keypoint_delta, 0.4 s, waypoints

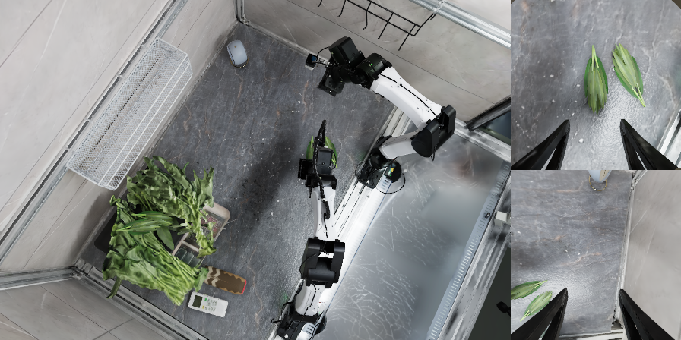R 233 1102 564, -34 88 34, 38 -20 90, 70. L 209 1250 292, 4 91 42, 100 0 -9, 69. Camera 1312, 0 98 22, 100 0 0

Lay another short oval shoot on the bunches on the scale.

R500500500498501496502499504 L505537526503501496495501497
